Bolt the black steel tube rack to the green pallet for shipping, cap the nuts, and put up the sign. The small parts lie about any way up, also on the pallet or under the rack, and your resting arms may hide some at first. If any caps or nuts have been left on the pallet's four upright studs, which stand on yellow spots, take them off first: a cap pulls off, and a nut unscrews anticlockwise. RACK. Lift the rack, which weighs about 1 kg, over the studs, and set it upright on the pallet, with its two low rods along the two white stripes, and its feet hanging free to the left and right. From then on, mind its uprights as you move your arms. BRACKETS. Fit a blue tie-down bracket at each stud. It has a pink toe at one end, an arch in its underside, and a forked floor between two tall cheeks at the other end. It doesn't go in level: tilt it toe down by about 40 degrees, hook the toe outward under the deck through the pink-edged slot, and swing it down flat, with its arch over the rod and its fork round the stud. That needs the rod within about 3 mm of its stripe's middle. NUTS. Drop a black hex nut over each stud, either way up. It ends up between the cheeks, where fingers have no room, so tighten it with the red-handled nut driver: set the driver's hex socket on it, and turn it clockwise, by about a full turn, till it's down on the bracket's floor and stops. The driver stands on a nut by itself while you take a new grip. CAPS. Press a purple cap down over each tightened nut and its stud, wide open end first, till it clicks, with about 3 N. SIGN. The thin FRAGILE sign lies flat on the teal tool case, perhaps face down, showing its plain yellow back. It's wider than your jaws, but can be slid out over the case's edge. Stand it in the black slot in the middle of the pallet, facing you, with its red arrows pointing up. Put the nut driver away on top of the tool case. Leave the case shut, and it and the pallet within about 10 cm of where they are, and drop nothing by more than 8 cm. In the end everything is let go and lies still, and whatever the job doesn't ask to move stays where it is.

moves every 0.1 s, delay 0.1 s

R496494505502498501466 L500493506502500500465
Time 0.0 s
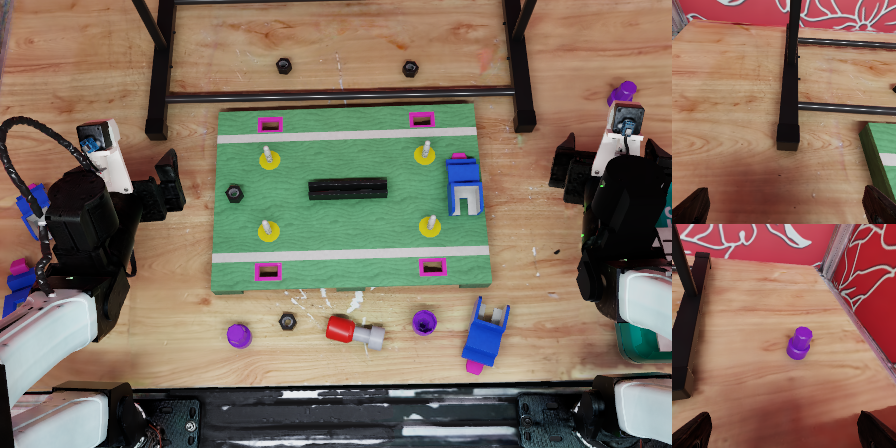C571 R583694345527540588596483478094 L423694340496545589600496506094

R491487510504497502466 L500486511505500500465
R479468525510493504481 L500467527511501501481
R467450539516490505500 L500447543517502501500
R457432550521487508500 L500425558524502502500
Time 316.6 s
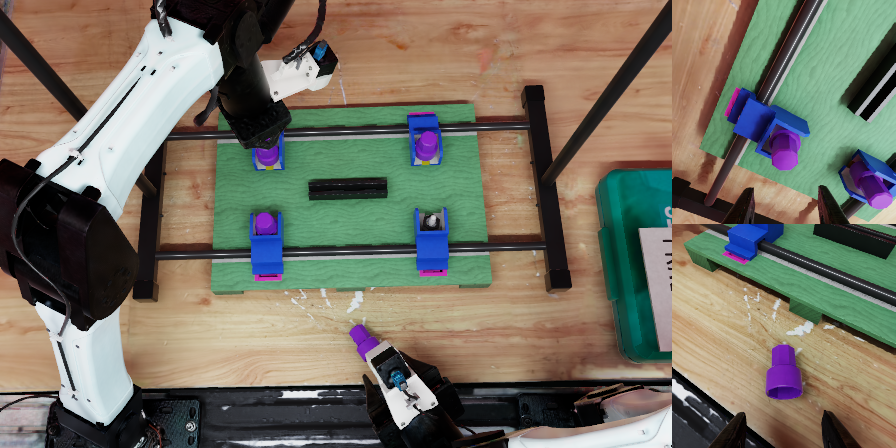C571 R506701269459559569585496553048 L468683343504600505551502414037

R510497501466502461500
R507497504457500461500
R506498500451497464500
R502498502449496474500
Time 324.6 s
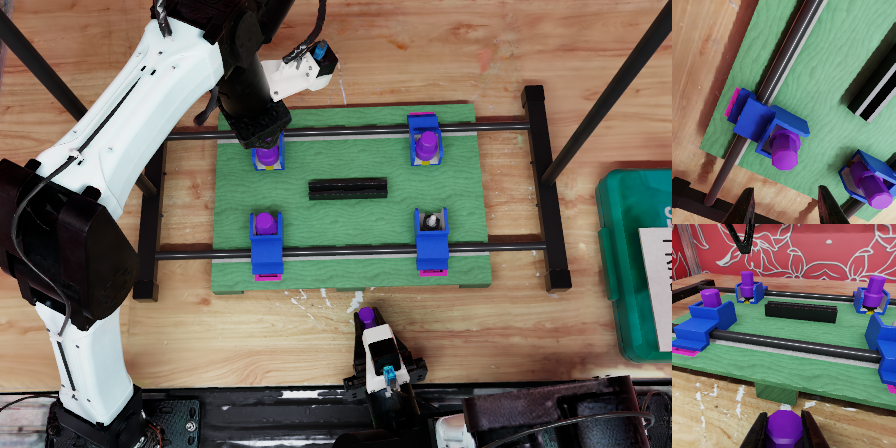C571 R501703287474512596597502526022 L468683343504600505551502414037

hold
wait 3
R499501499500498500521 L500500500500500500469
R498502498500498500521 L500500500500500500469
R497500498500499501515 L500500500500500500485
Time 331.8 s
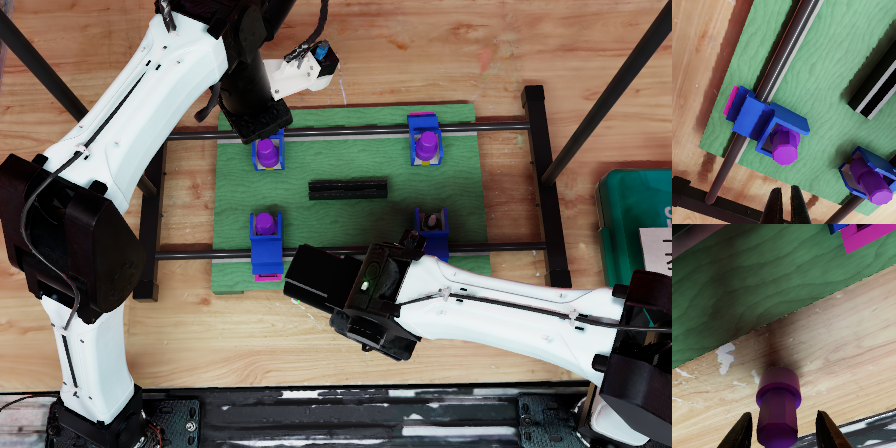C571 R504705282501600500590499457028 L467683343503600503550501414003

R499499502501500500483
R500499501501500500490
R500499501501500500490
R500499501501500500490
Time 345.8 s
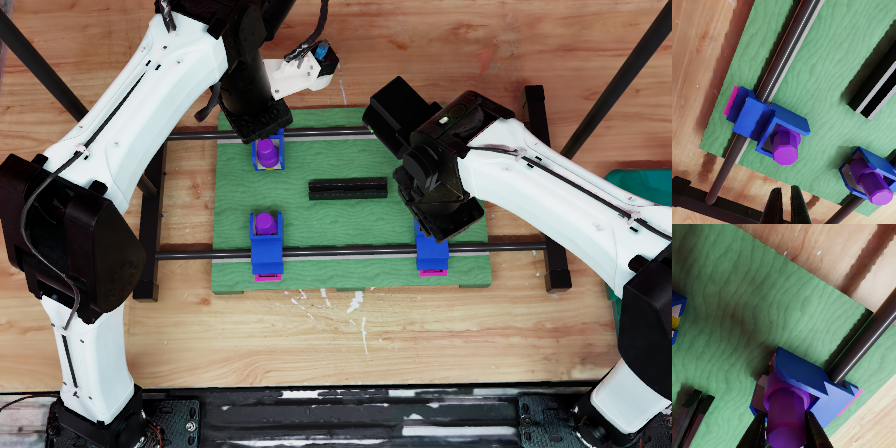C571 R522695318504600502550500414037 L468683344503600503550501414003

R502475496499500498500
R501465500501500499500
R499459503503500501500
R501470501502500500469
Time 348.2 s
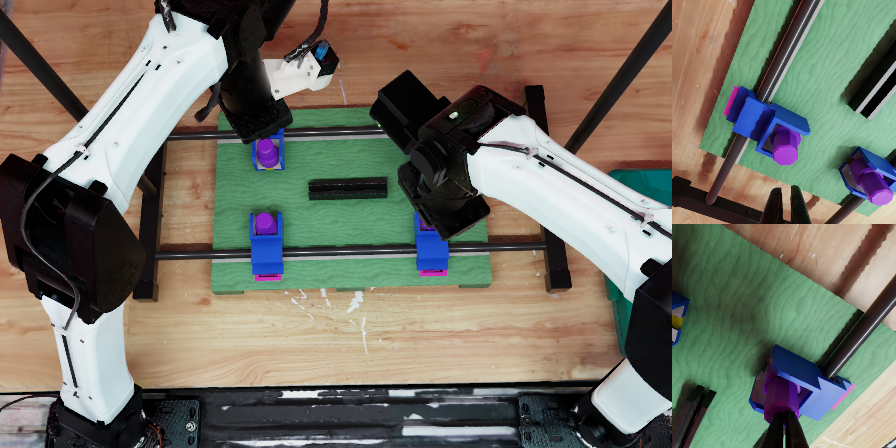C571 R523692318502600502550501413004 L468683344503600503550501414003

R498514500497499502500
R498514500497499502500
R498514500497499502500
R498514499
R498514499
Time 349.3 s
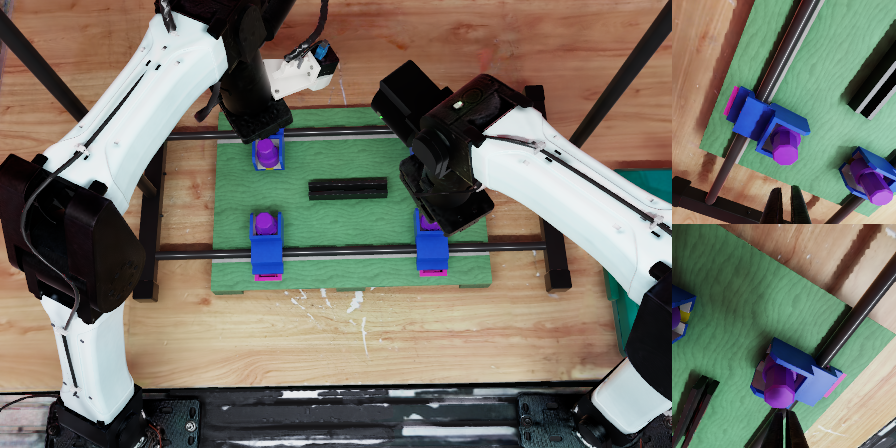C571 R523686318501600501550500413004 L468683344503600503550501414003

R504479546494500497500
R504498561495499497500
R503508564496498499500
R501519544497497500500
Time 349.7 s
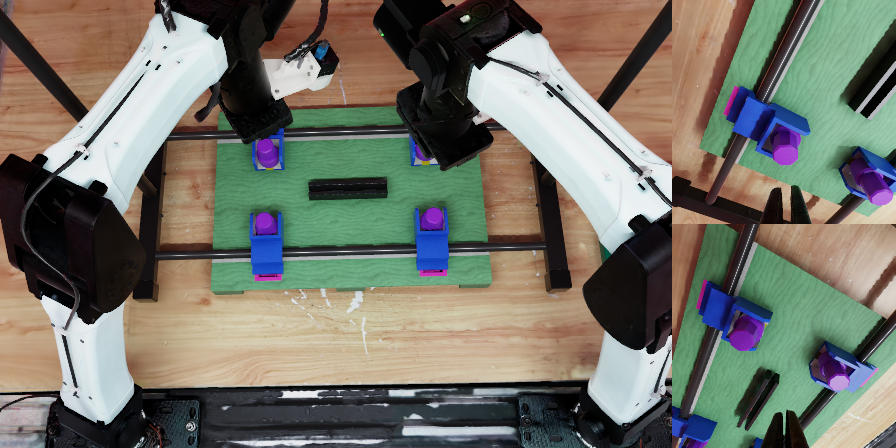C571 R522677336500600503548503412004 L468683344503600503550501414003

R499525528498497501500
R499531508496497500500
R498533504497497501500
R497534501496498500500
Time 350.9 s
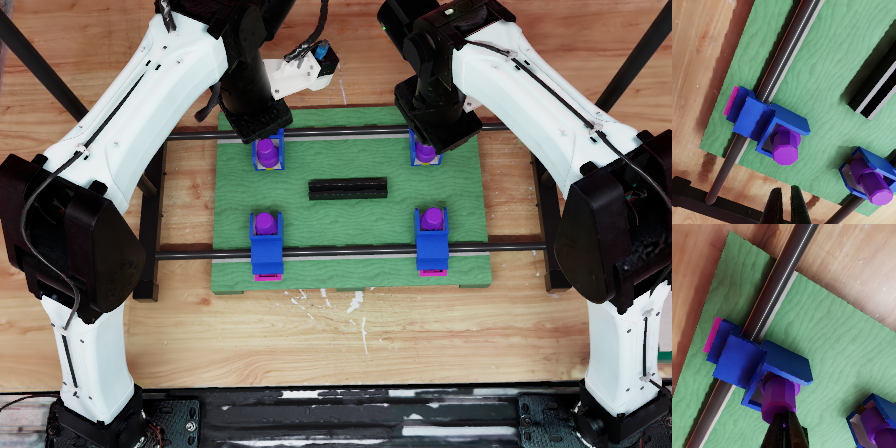C571 R523692345501600502550501413004 L468683344503600503550501414003

R498517500
R498517500
R499517500497500500500
R499517500497500500500
R499517500497500500500
R498517500497500500500
R498517500
R502499496497500498500
R505482492497500497500
R506471493498496497500
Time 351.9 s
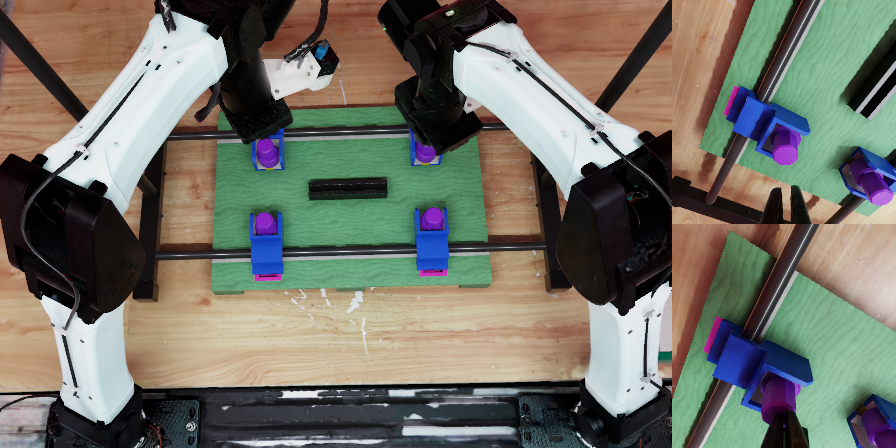C571 R523691344501600501550501413004 L468683344503600503550501414003

R506464495500492497500
R515468485499476494500
R523473474499463491500
R533478462497450489500
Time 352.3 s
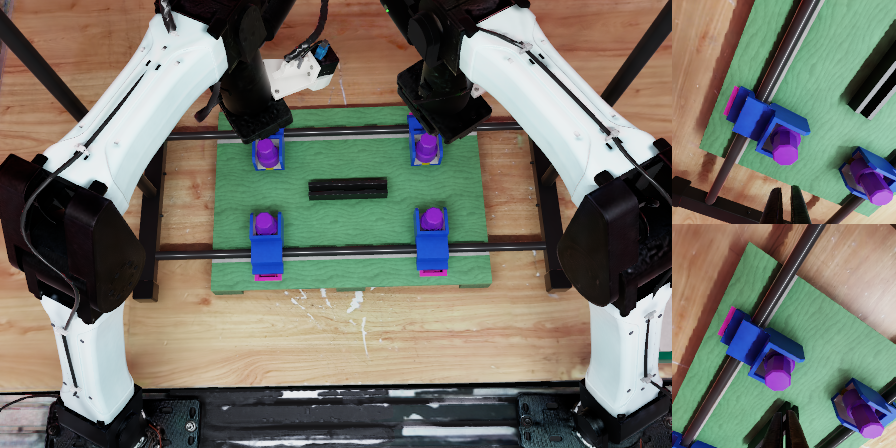C571 R525682343503600503562500422004 L468683344503600503550501414003

R537482455497443488500
R538487453496438489500
R537491454497436489500
R538494456497435490500
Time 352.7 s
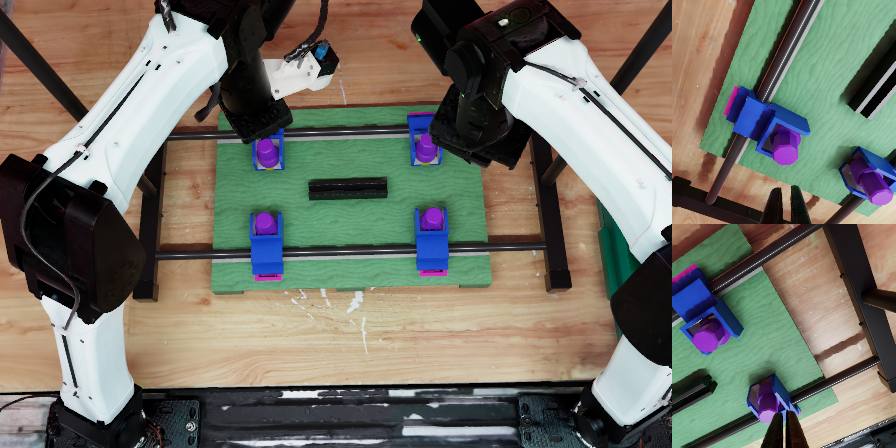C571 R538676327512599503593490465004 L468683344503600503550501414003

R539495459498434491500
R544496461499434492500
R550497462499434492500
R561501463500440491500
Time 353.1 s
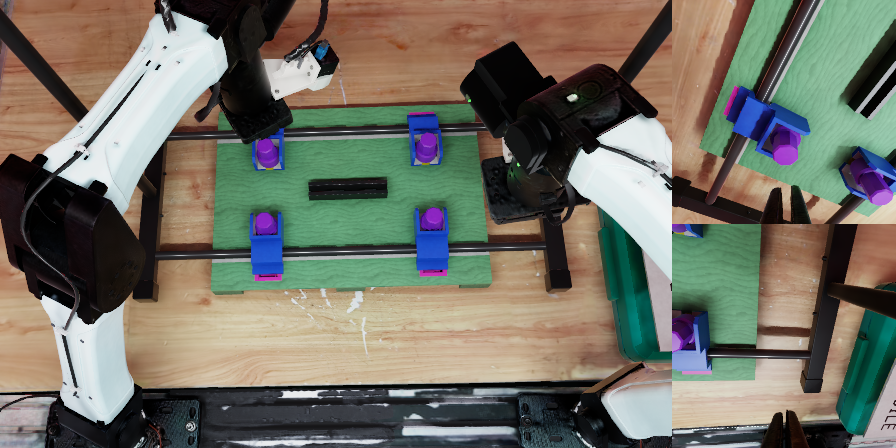C571 R552674310515598510595483526004 L468683344503600503550501414003

R568504465500446491500
R570508473499464492500
R568511481499479494500
R566514491498496497500
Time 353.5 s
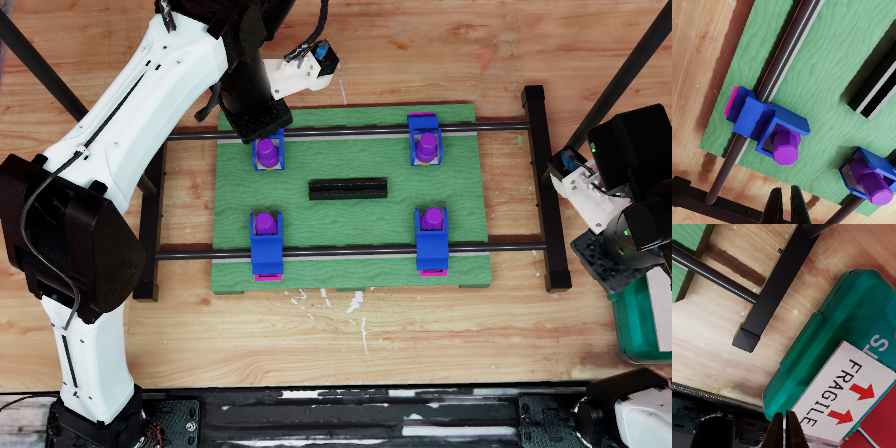C571 R577675298518597516581476554004 L468683344503600503550501414003

R564516497498508501500
R564515505503517506500
R565515510507522509500
R573516513514523510500
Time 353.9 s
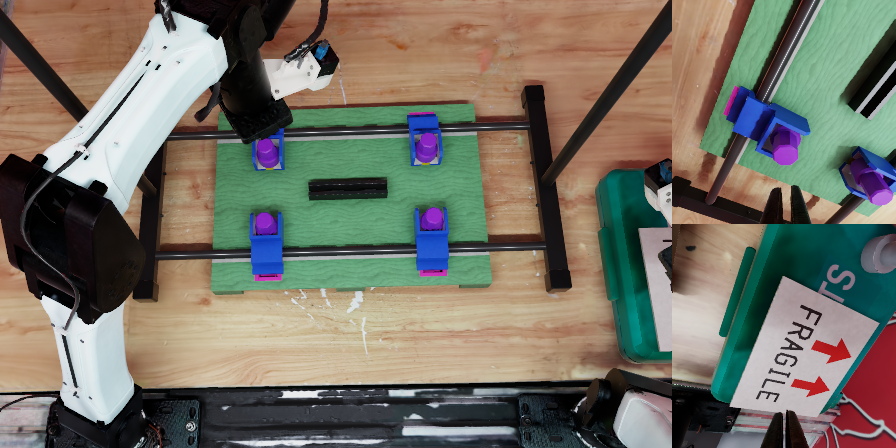C571 R601679294520597509592478532004 L468683344503600503550501414003

R580516515519523509500
R572518513520518506500
R560520513518512503500
R535519514514504501500
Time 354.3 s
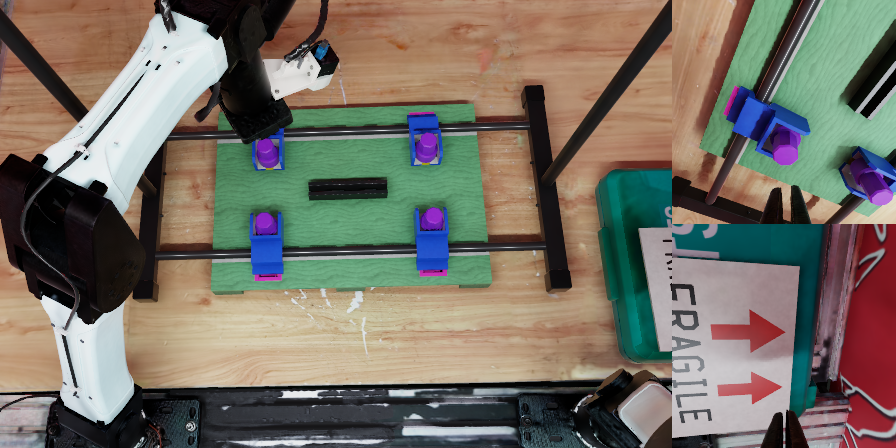C571 R622685292515598512599484503004 L468683344503600503550501414003

R516521513510499501500
R503522511507497502500
R498522509505497503500
R500515509504498502500
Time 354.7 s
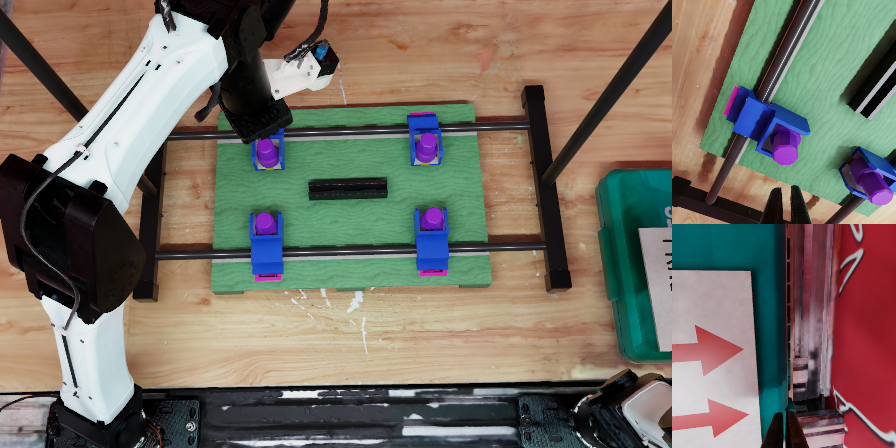C571 R627692293515597517599485499004 L468683344503600503550501414003

R501510509504498502500
R501506509504498502500
R500505508504498502500
R499505507504498502500
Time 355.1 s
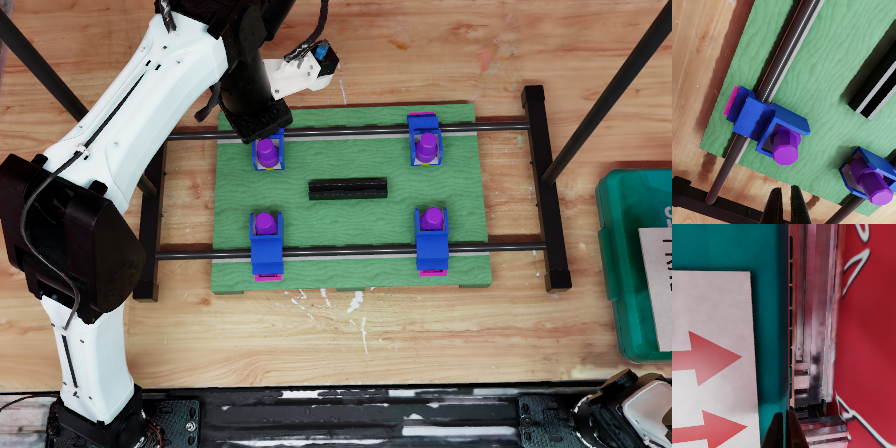C571 R628693293515597518599485499004 L468683344503600503550501414003

R499505507504498502500
R499505506503499502500
R499504504
R499501502
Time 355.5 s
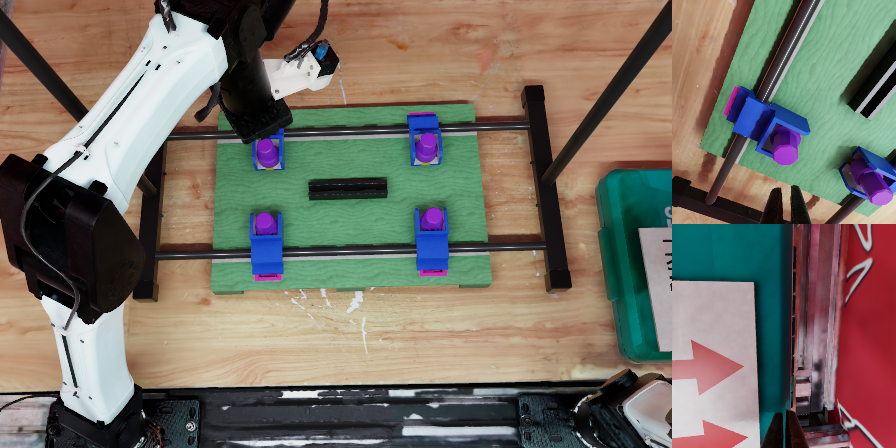C571 R628694295514597521599486500004 L468683344503600503550501414003

R499500500
hold
hold
hold
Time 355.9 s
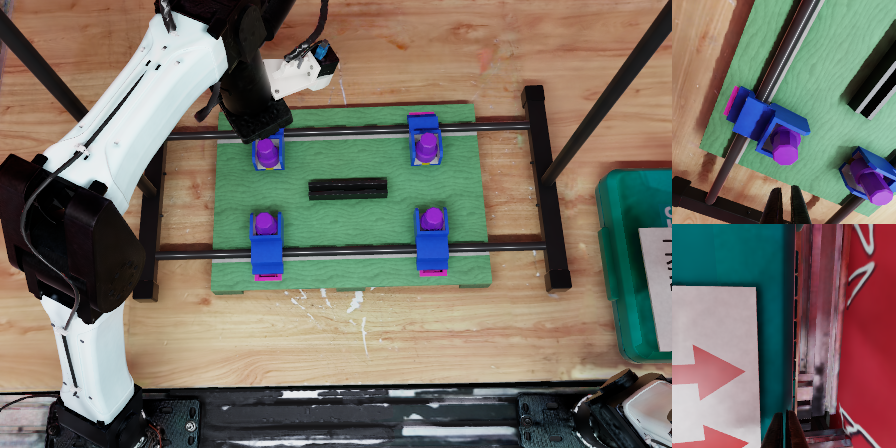C571 R627694295513597521599487500004 L468683344503600503550501414003

hold
R501502499
R502505499
R502507499
R502509499
R502510500
R501511500
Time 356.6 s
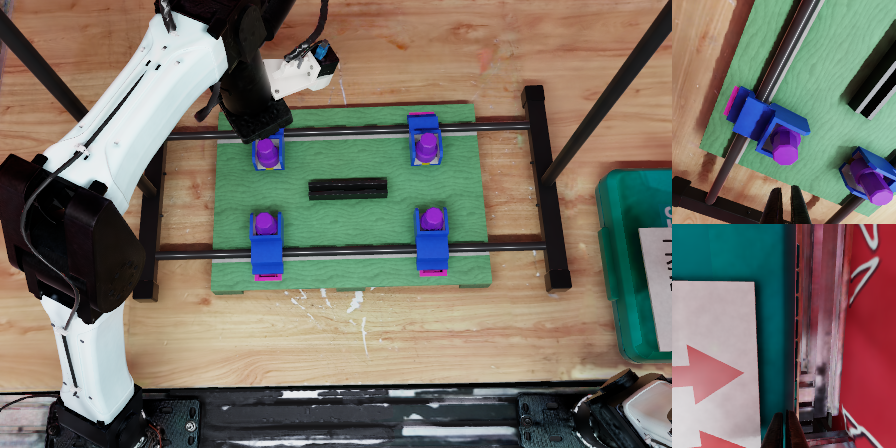C571 R627697295513597521599487500004 L468683344503600503550501414003

R502507501
R502504501
R502502501
R501502500
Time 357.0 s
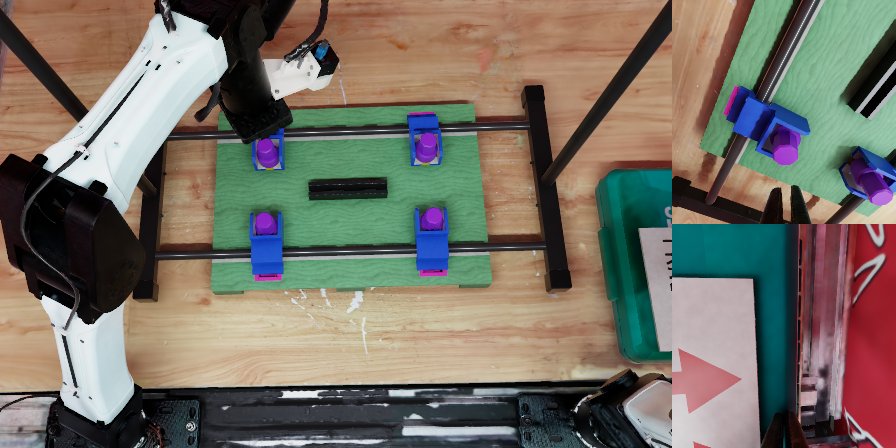C571 R627698295513597522599486500004 L468683344503600503550501414003

R501502500
R501502500
R501502500
R501502500
R501502500
R501502500
hold
R496501500
R490500500
R484499500
R479499499
R475498499
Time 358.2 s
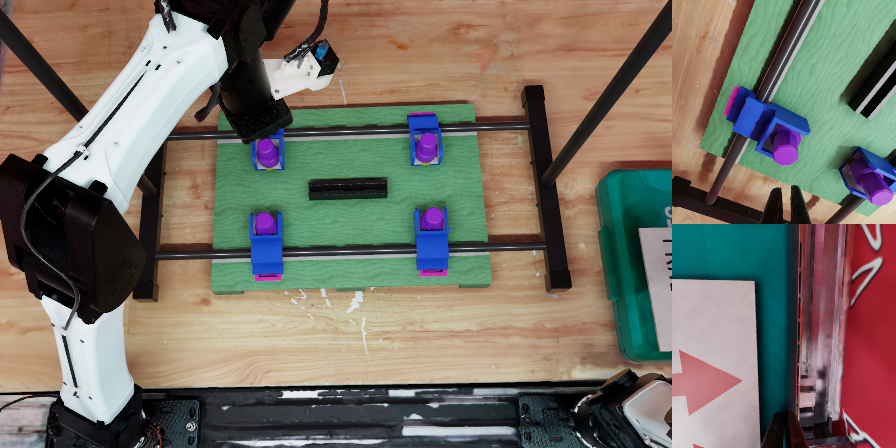C571 R626698295515596523599484501004 L468683344503600503550501414003

R473500497498502502500
R473501496498503502500
R473503495498503502500
R472502494497503503500
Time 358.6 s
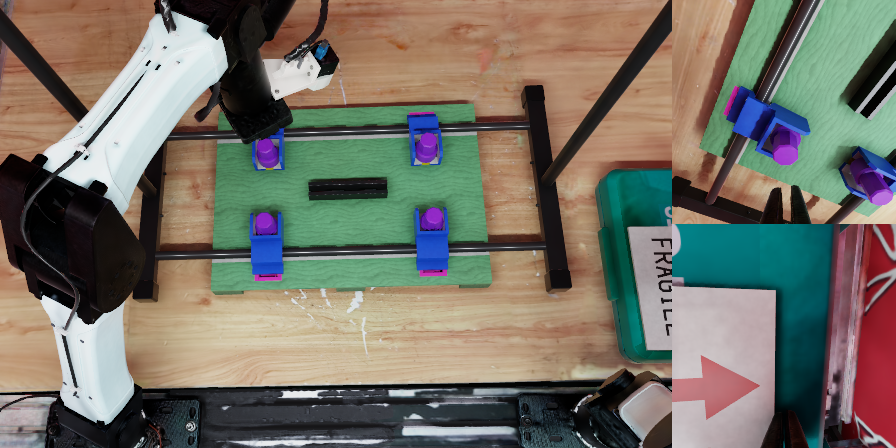C571 R620698296516596524599483501003 L468683344503600503550501414003

R472503493497503503500
R477502493497503504500
R479504491497503504500
R480504491496503504500
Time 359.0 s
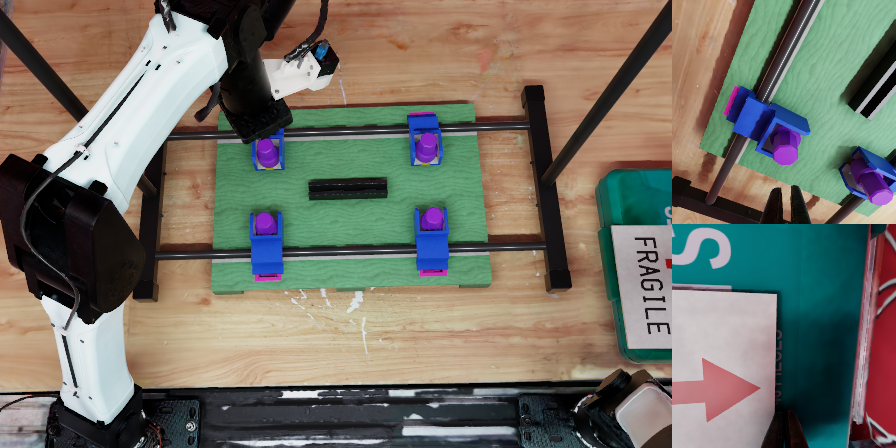C571 R616698297516595525599483500003 L468683344503600503550501414003

R478504492496502504500
R479503491496501504500
R480505490496502504500
R480505490496502504500
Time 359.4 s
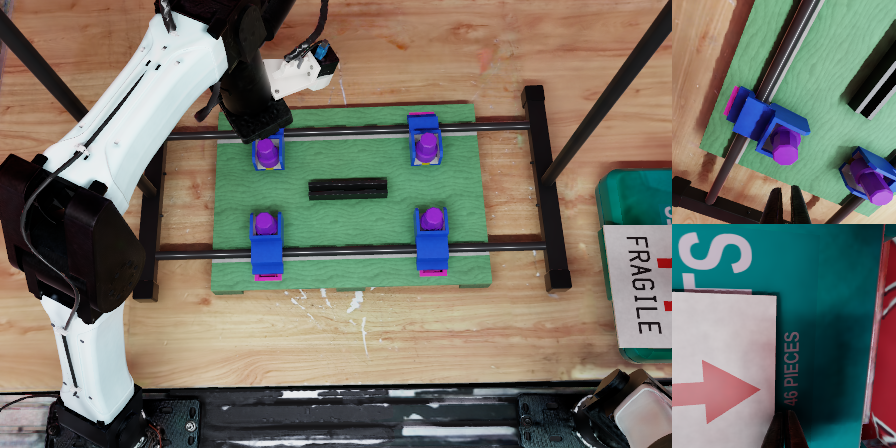C571 R613698297517595525598482500003 L468683344503600503550501414003

R479505490496502504500
R480506490495502505500
R483506489495502505500
R485508489495502505500
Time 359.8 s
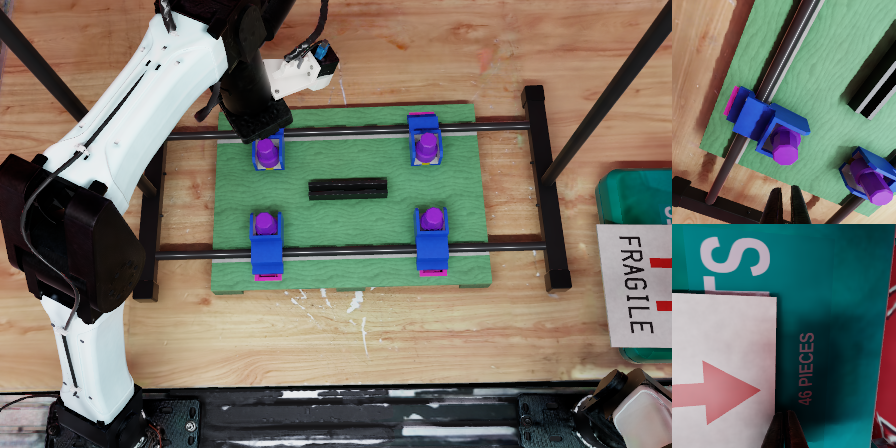C571 R611698297518595526598482500003 L468683344503600503550501414003

R486508489495501505500
R486507489495501505500
R500500500500500500500
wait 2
R498501499
R498501499
R498501499
R498501500
R498501500
R498501499
R498501499
R498501499
R498501500
R494501500
R491500500
R489499499
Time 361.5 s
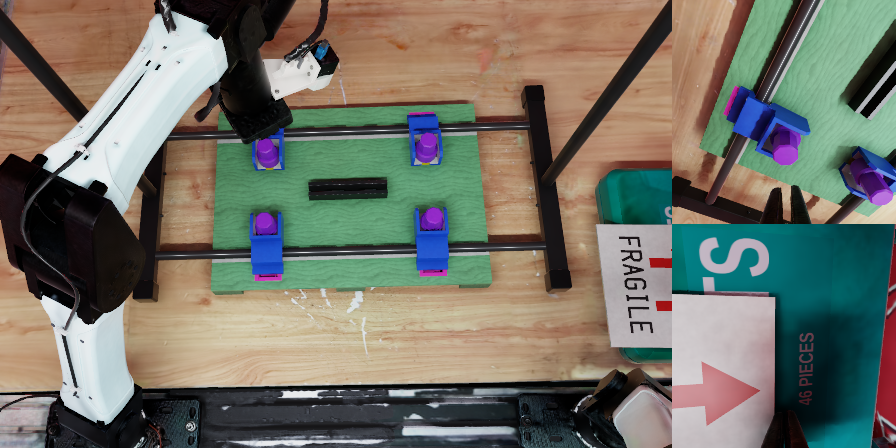C571 R611698297518595526598482499003 L468683344503600503550501414003

R486499498
R486501497
R486502496
R488504495
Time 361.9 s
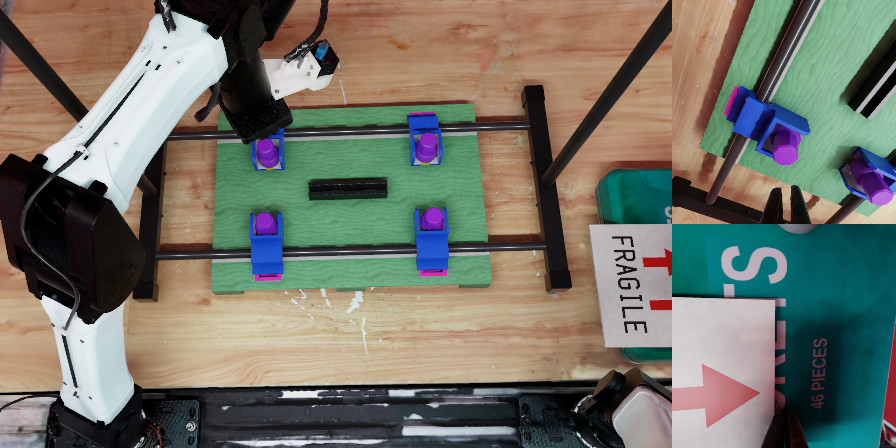C571 R608698298518595527598481501003 L468683344503600503550501414003

R490504495
R492504495498502502500
R492504495498501502500
R492503495498501503500
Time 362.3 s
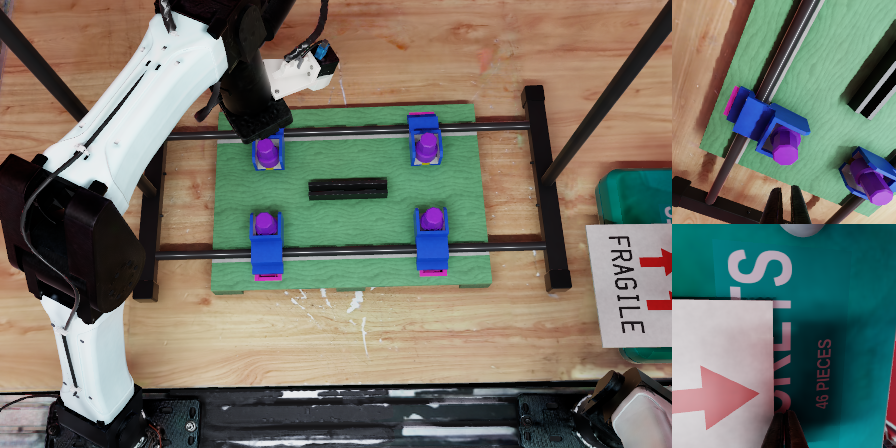C571 R608698298519594527598480500003 L468683344503600503550501414003

R500500500500500500500
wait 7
R500494498499500501500
R501489496498500502500
R503475498499500501500
R506462502501500499500
R521457510504503495500
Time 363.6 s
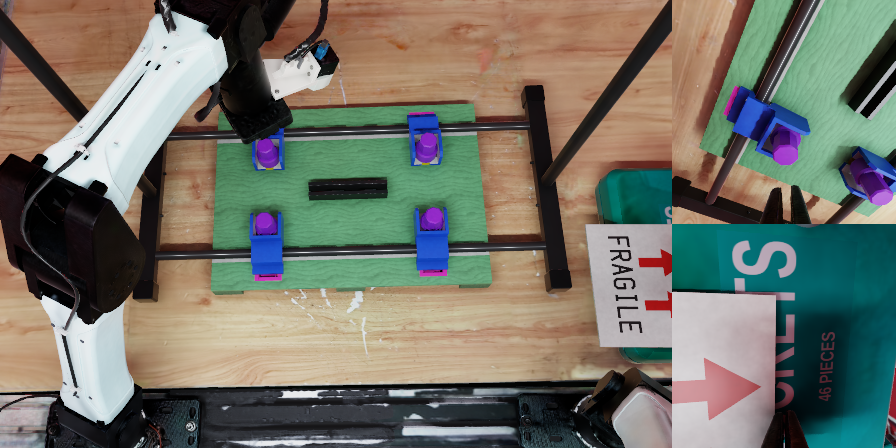C571 R608694298517595525598482500003 L468683344503600503550501414003

R534461514505507493500
R535473511504507494500
R532480509503506494500
R523483507503504494500 L510501502505496499524
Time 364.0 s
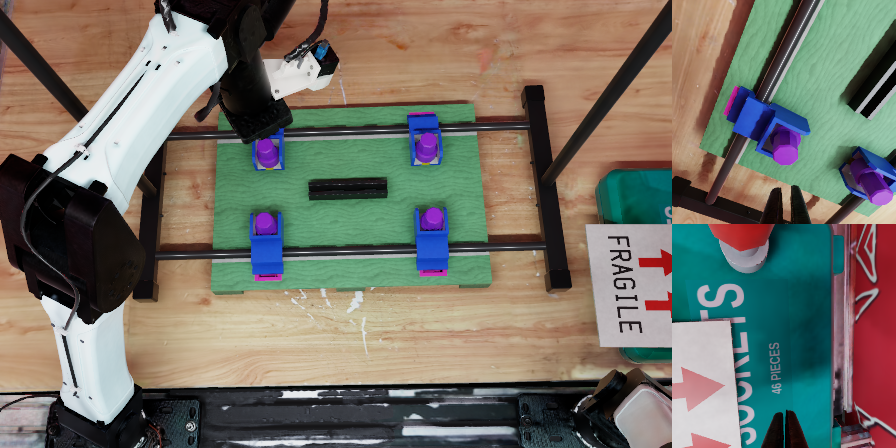C571 R615688301521594526598480494003 L468683344503600503550501414003

R517484507503502494500 L519501504509492497524
R513484506503501494500 L541502496516485494514
R512485505503501494500 L561498488522480490500
R512485505503501494500 L578494477526475482500
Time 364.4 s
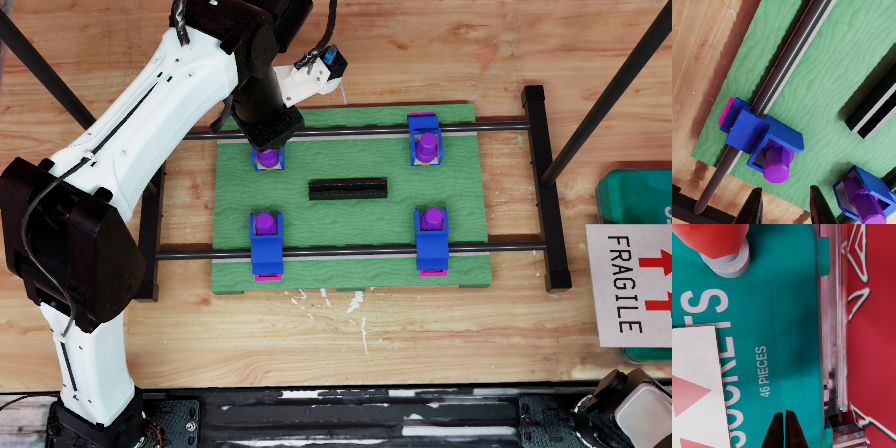C571 R617687301521594526598480493003 L473686342503600509556505417027

R512485504503501494500 L587491473528471474500
R510487504503501495500 L586492470525468467500
R507492502502501496500 L585492469522467461500
R503496500 L578492471516468458500
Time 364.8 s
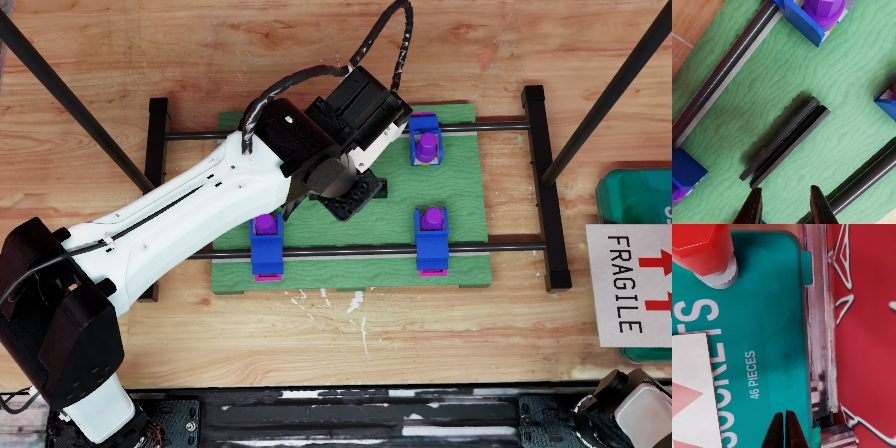C571 R619684303525593528597476492003 L501689323519593532573508433027

R501498500 L571491472512470457500
L563487478507472458500
L557485482505474458500
L555481484501476456500
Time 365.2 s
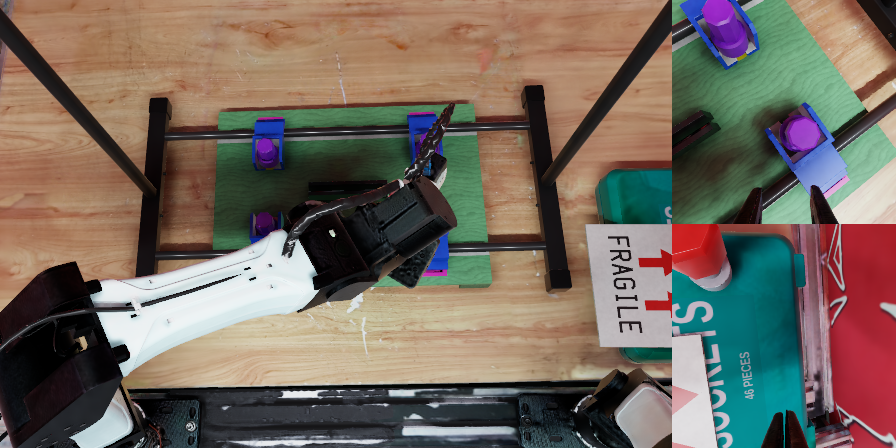C571 R620683303526592528596475491003 L520692309539581544585486450027

L555481482499477455500
L558479478494477450500
L561481475491478447500
L561489472484479444500
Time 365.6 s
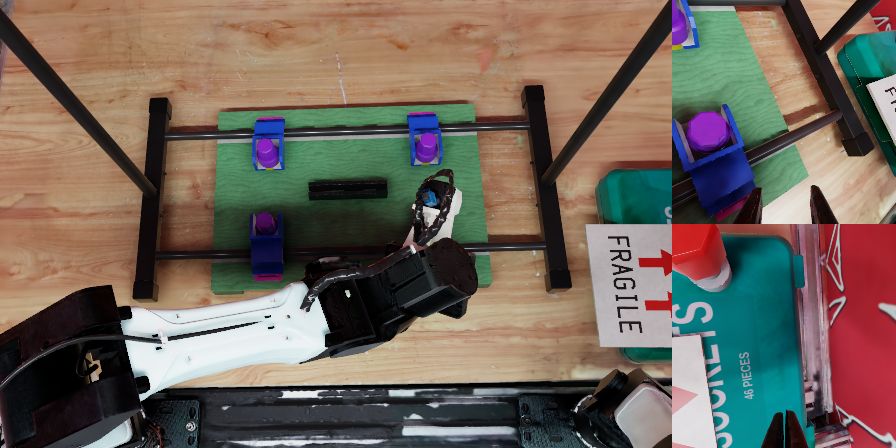C571 R620683303527592529596475491003 L533690301557565550582455464027

L559495470479480443500
L555499468476482444500
L552499467474484446500
L542502473477488456500
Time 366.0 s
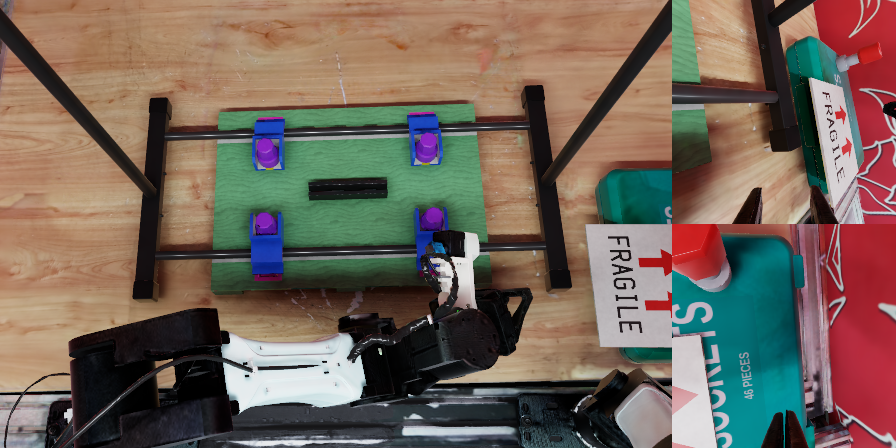C571 R620683303527592529596475491003 L551694289575544550557418488027

L534503479481490465500
L531495489486492473500
L529491496490493478500
L526490503494495483500
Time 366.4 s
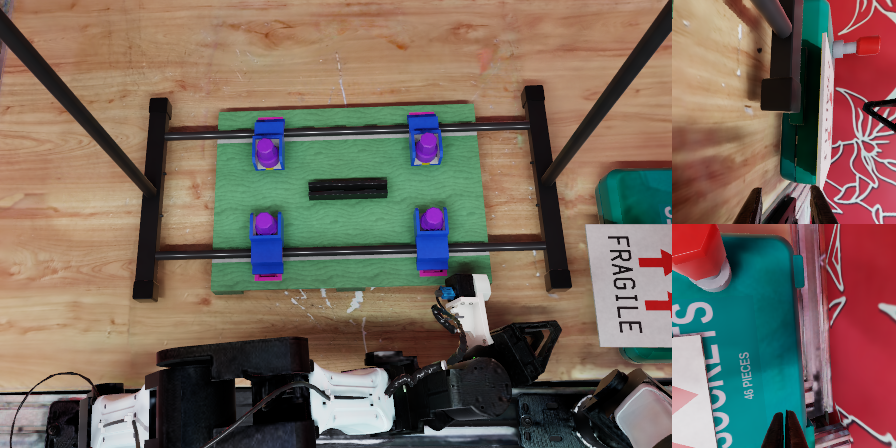C571 R620683303527592529596475491003 L562700281582531548531405508027

L524493507496496488500
L520496509498497492500
L518497510499497494500
L511499509499498496500
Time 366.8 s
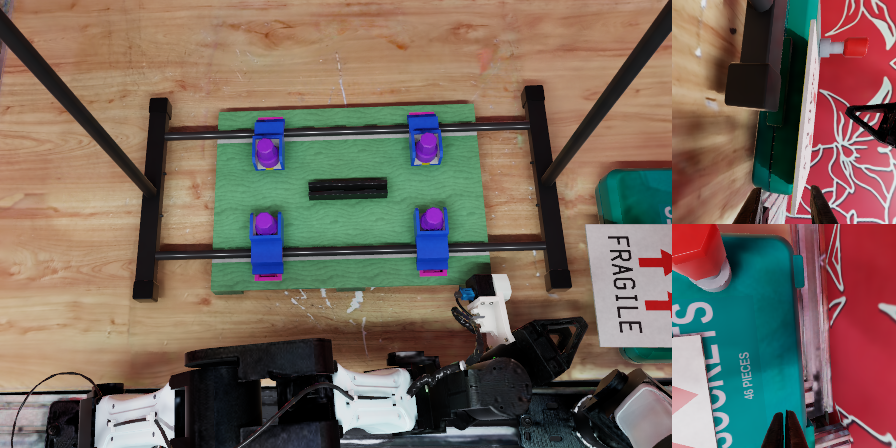C571 R620683303527592529596475491003 L568698282583526549523403511027

L506503508500498498500
L502506506
L502507504
L502506504
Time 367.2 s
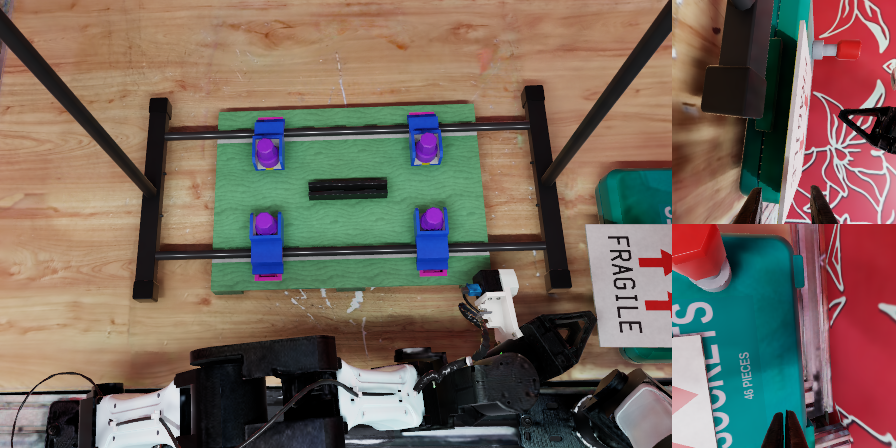C571 R620683303527592529596475491003 L570697283583524549521403512027

L502506503
L501505504
L501501503
L501497502
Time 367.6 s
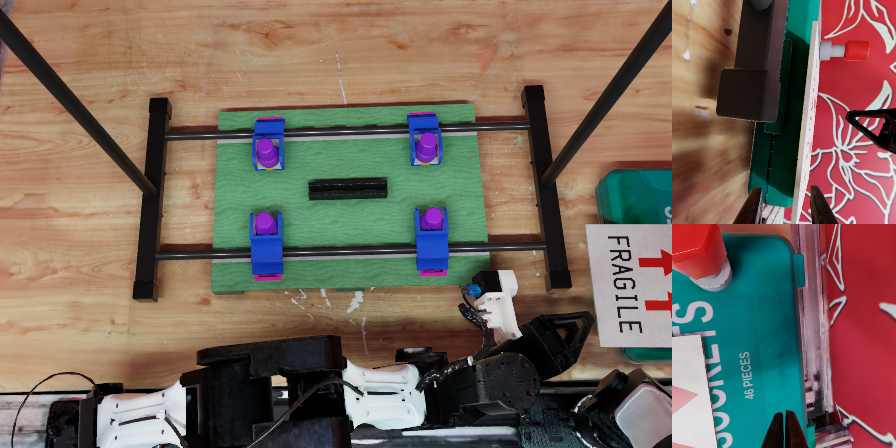C571 R620684303527592529596475491003 L570700284583526550523403512027

L501494501
L501495501
L500497500
hold
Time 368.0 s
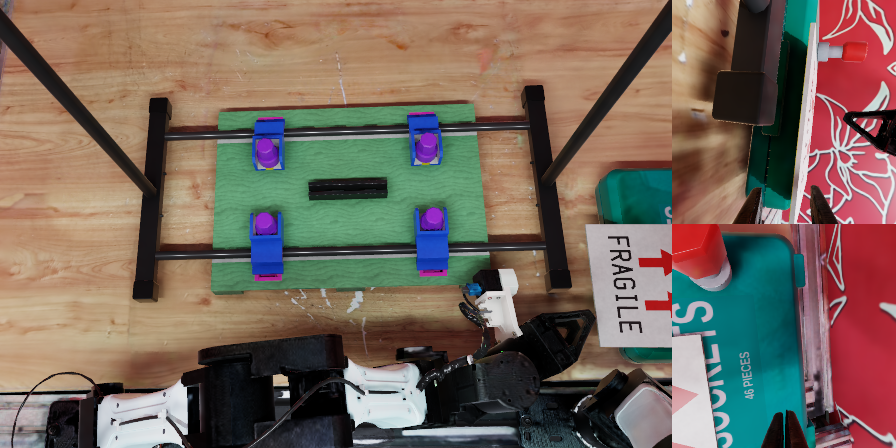C571 R620684303527592529596475491003 L570699284583524550521403512027

hold
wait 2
L503500502
L506500504500501500500
L510501507500502501500
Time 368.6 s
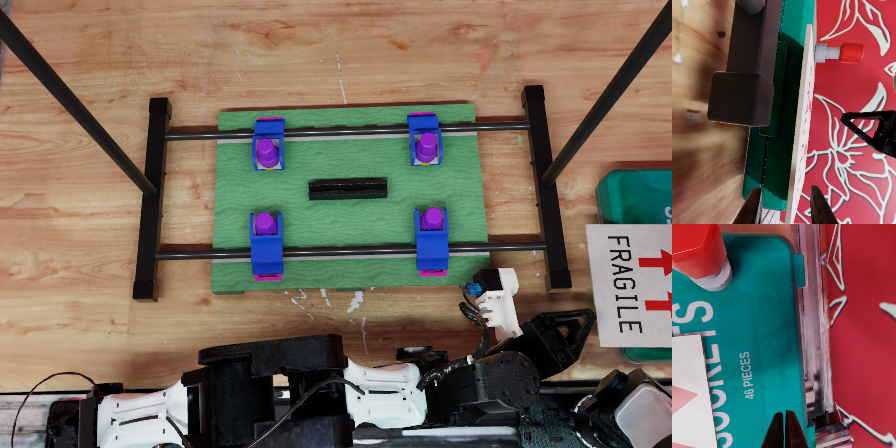C571 R620684303527592528596475491003 L571698285583523550520403512027

L512504509499502502500
L513508509499503503500
L513510506499503504500
L513512504500504505500
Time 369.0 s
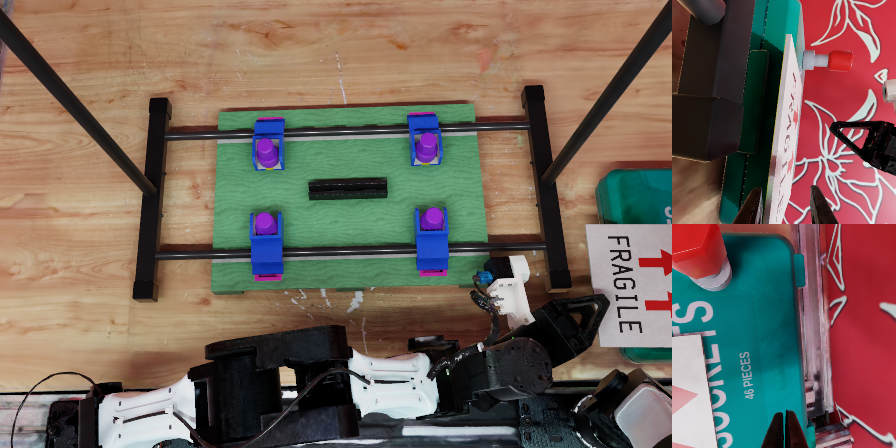C571 R620684303527592528596475491003 L574696289583521552517402512027

L514511503500504505500
L513510503500504504500
L512508503500503504500
L508508501500503504500
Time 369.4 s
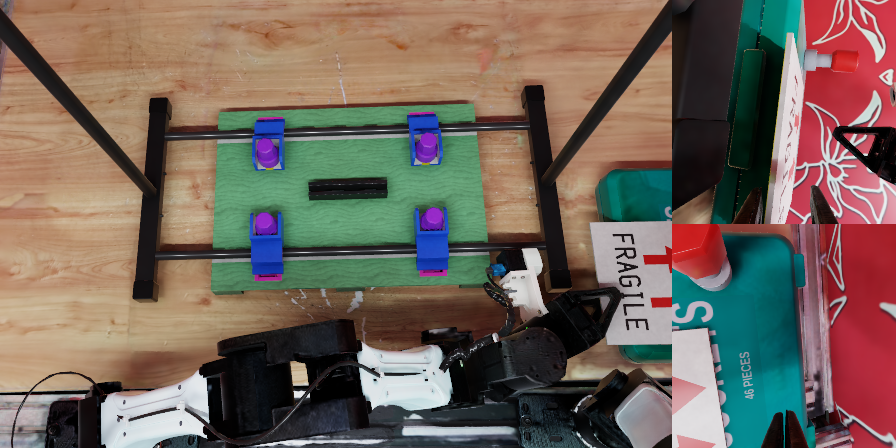C571 R620684303527592528596475491003 L579696291583521551517402512027

L505508499500503504500
L502508498500503504500
L501508498500503504500
L501508498500503503473
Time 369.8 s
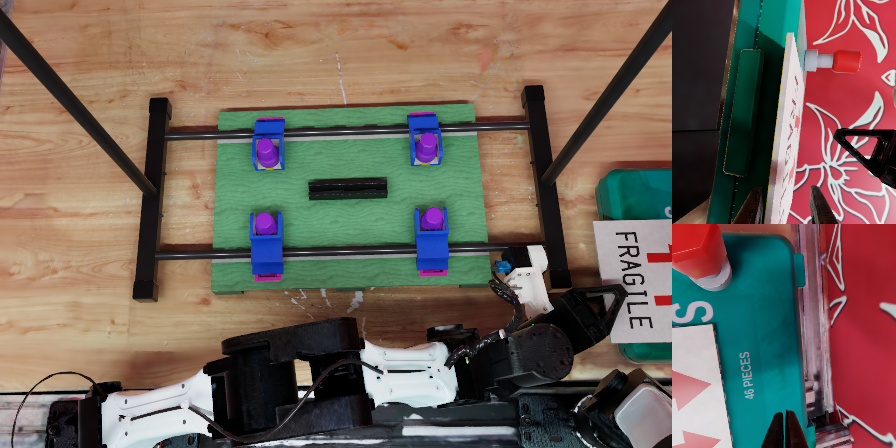C571 R620684303527592528596475491003 L580696292583521551518402512027

L501508497500503503472
L501506498500502503489
L498513497500502505495
L498514497500502505500
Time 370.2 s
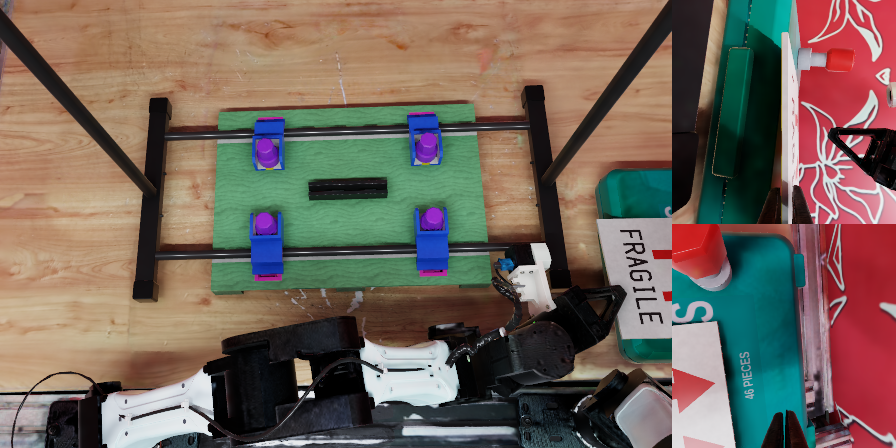C571 R620684303527592528596475491003 L581695292584520551516402511005

L498513497500502505500
L498513497499502505496
L498513497499501505496
L498506497499501505496
